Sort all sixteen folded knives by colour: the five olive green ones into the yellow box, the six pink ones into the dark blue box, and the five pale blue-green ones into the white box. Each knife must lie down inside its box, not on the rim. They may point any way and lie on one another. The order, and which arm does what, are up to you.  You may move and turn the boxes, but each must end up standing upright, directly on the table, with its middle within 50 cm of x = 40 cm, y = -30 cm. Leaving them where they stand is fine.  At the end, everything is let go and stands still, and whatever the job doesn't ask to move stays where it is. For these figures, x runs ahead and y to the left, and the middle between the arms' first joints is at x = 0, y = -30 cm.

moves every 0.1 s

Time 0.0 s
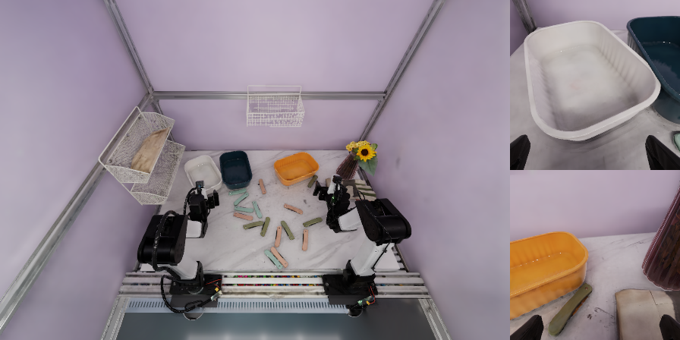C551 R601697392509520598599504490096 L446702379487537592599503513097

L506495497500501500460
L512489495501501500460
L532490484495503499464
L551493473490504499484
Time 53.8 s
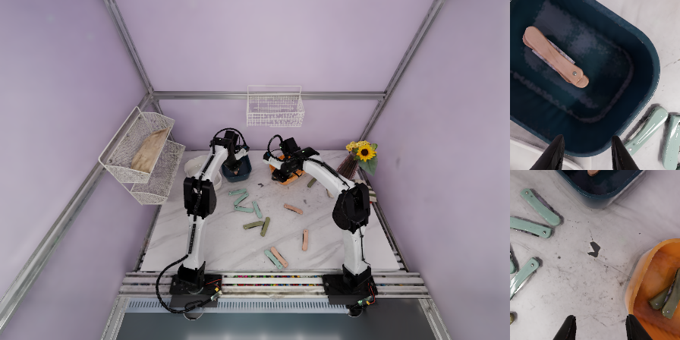C551 R530686391460588527547494588040 L480694409506596527567516428039

R457508420497461499500 L503497435479545514500
R458510418497461499500 L505498436479544513500
R459526418496462498500 L505506449484534510500
R460541417494462497500 L502517459487524507500
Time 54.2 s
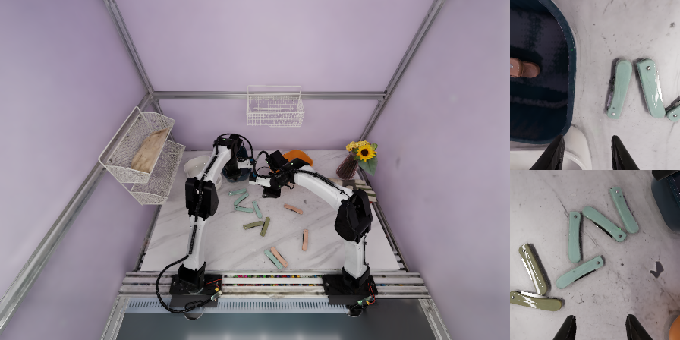C551 R516689367457590511511494599040 L482697396502600509534508406039

R463557421493464496500 L498527472490514505500
R464564426492465496500 L498532484493508503500
R472552446493474498500 L500525492497505501500
R481542462494481499500 L501521494497503501500
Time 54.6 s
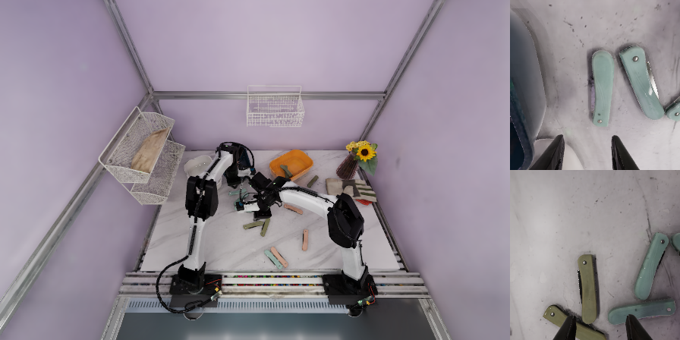C551 R505702346461592495479497598040 L481706392499600503527503404039

R493529478494489500500 L501513494497502501500
R498519488495494500500 L501507493497502501500
R500517491494496500500 L500507491496502501500
R501518490493497499500 L500507489495501501500
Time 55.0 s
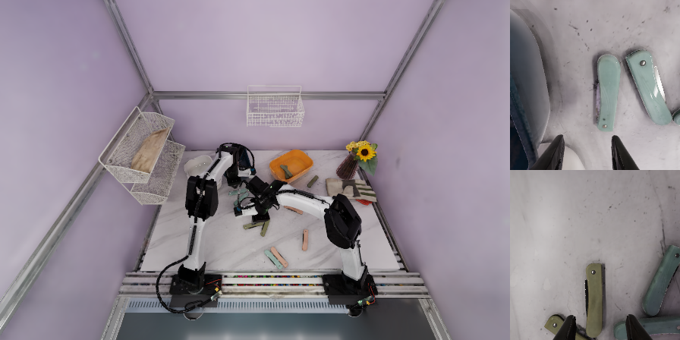C551 R504703344461592494474496596040 L482707393500600505526505404039

R502518490493497499500 L500508488495501501500
R502518490493497499500 L500508488495501501500
R502517491494498499500 L500506489495501501500
R503513493495499499500 L501503493497501500500
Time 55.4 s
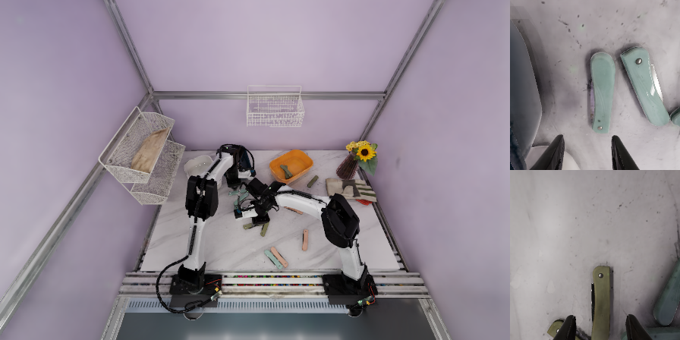C551 R504707342462592489472500596040 L481708392499600502526502403039

R502506496 L501501494
L501501495
R500498501 L501501496
R500498501 L501499498
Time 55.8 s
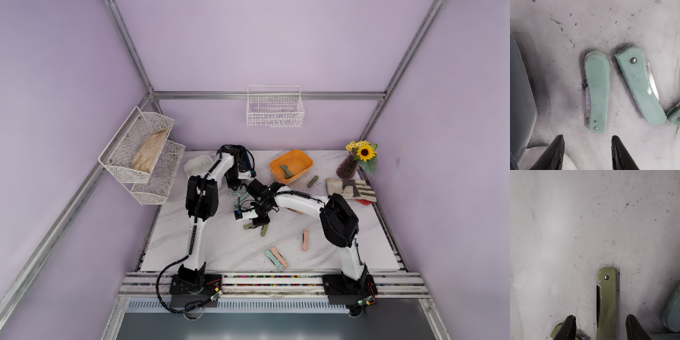C551 R504708341461591487472502596040 L481709390499600501525501403039

R501499501
hold
hold
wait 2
R499510503 L501512499
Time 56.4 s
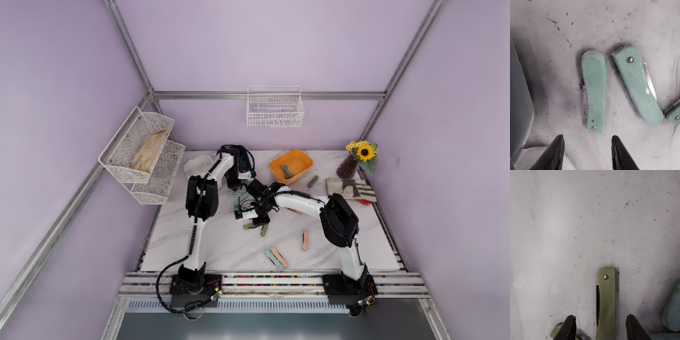C551 R504708341461591487472502596040 L481709390499600500525500403039

R497521505501502500500 L502525497499499499500
R497526505 L502530497
R497528504 L503525501
R497523504 L504520506503499499500
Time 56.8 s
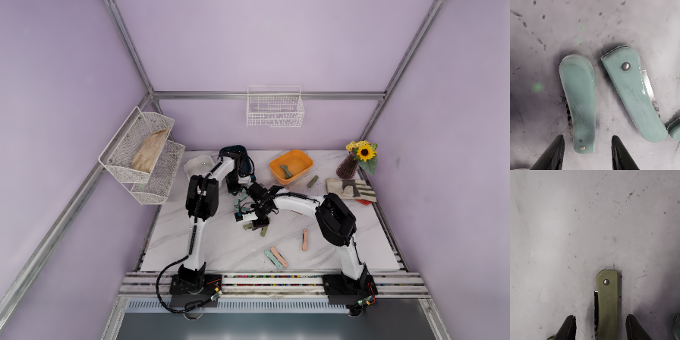C551 R504715342461591487472502596040 L481716387499600497525497403039

R497517505 L503518506503499499500
R498515504 L502516505
R499516503 L501517503
R501517502 L501518502
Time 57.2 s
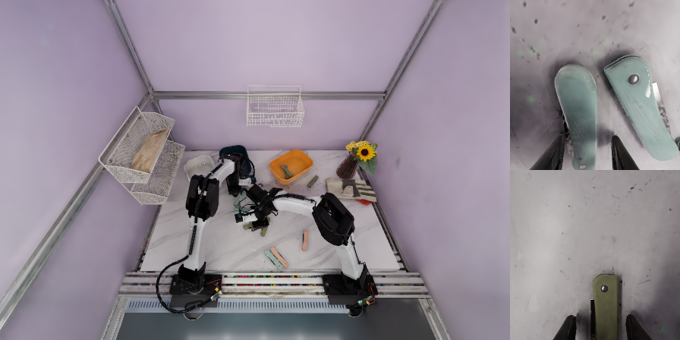C551 R503718342461591488472501596040 L482719387499600498525498403039

R502518501 L501518502
R502514502500502499461 L500515502501499500460
R501511501500502498461 L500515501501499500460
R503511500499502497479 L500515497499499500478
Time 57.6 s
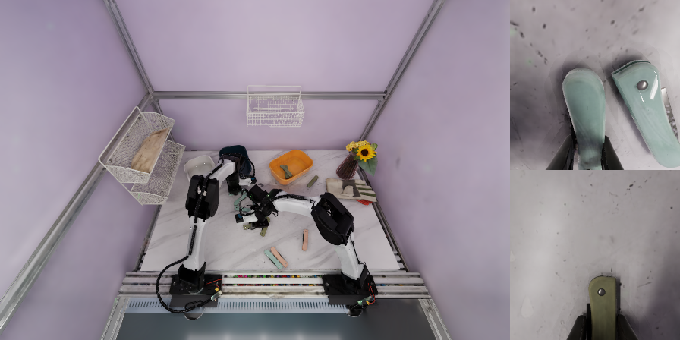C551 R503719342459590488472500596023 L482720389500600500525500403023

R503511500500502497479 L499515496498499500478
R503511500500502497479 L499515496498499501478
R502495501500502497490 L500498498
R500478501500501497490 L500481500
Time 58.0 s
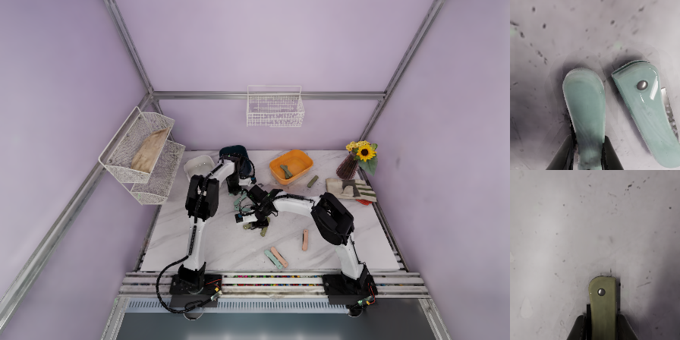C551 R503719342459591488473501596023 L482719388500600500525500403023

R501465501500501497490 L501468501
R498452503 L501458502
R499461502 L499471498
R501470500 L498485494497498501490
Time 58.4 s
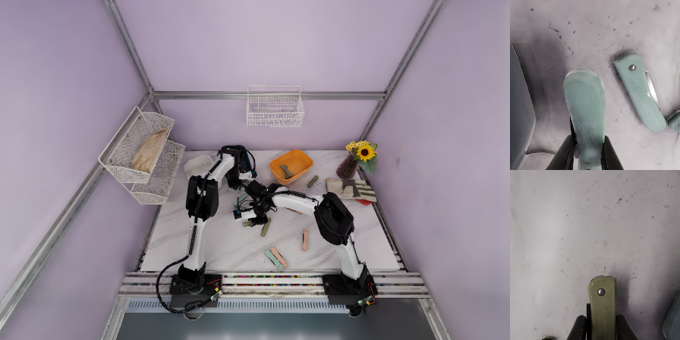C551 R502713343461591487473503596023 L482710390500600501525501403023

R503479499 L498495493497498501490
R501480501 L499496497
R498479502503501501490 L500496501
R497479503503501502490 L500496502
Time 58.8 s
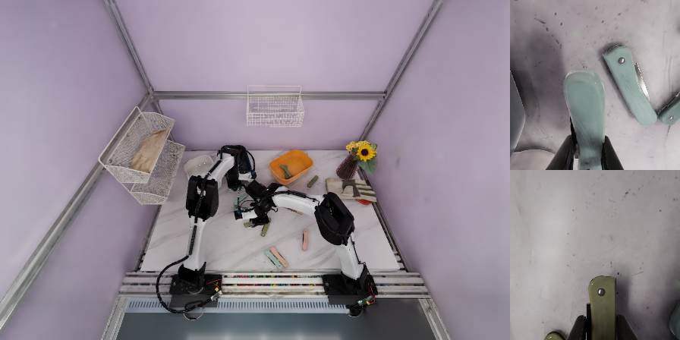C551 R504712342464592486474505596023 L482709388499600498525498403023

R497480504503501503490 L500497503
R497484504503501503490 L500498502
R498492502
hold
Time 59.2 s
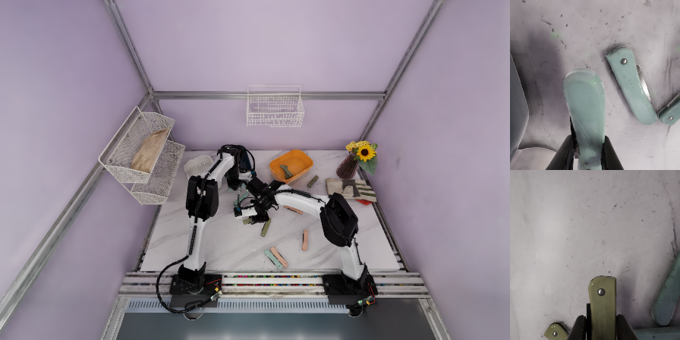C551 R503707344461591489475501597023 L482708389499600499526499404023

R500504500
R500504500
R500504499
R500504500
R500504500
R500503500
R500503499
R500503499
R500503500
R500503500
R500503500
R500503499
R500503500
R500503500
R500503499
R502492505501502501490 L497492502501497499490
R505480510502504503490 L493484503502494499490
R516468530502512504490 L481469508502481498490
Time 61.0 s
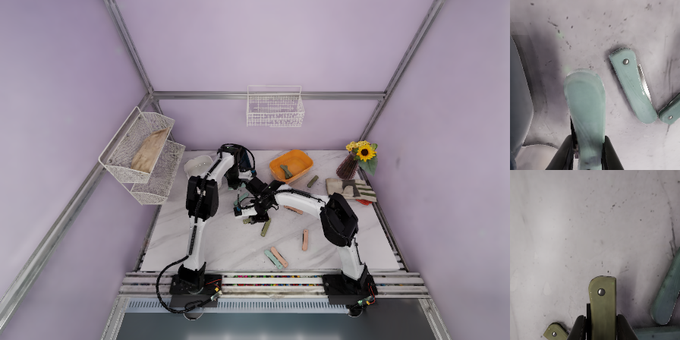C551 R503706344461591489476501597023 L482706390500600500528500404023

R526457547503520505490 L469457511502469498490
R535448565504528506490 L456458514503457497490
R539444571505532507490 L450471512501451497490
R539463570503533505490 L451493507498449496490
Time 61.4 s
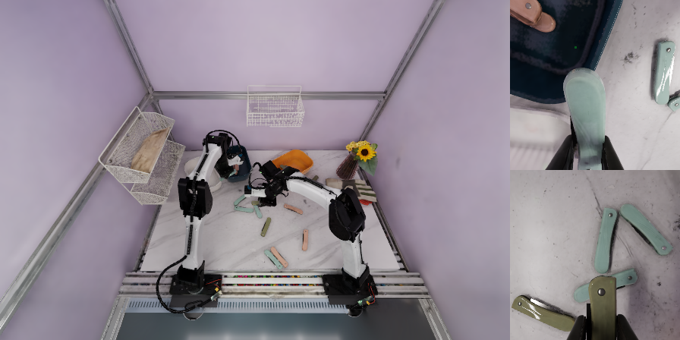C551 R514698365456590503504498600023 L469692397501600508563506423023

R539484567500532503490 L455501508498449496490
R539495567499533502490 L457508512499449495490
R537500569500533502490 L457510516501448495490
R537501572501534503490 L456516518502448495490
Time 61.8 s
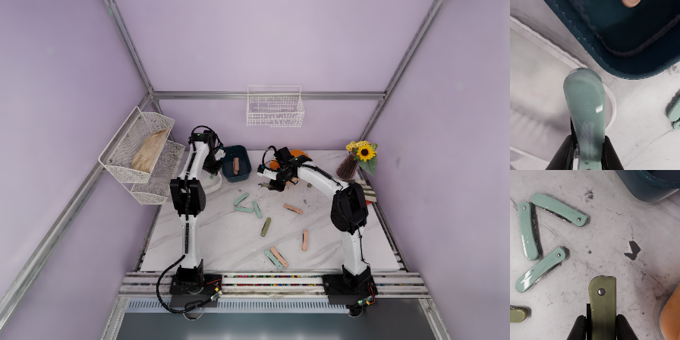C551 R528696387458589518538499593023 L455692400501600510593503462023

R538498573502534504490 L456521519503448496490
R538494575503534504490 L465532518503457497490
R538492576504534504490 L472540518504465498490
R537493573503534504490 L484542514504478499490
